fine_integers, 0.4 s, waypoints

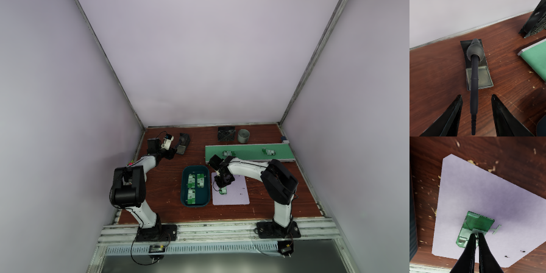R 239 -55 25, 0 0 -100, 37 -93 0, 3. L 457 267 101, 69 -34 -64, -44 -90 0, 47. Camera -106 35 898, 64 1 -77, -2 -100 -3
23900,-5545,2507,-30833,-5986,-80,329,45672,26711,10051,26113,-6086,12303,4700

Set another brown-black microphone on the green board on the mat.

23880,-5521,2622,-30893,-6011,68,1706,45678,26736,10045,26129,-6080,12306,3226
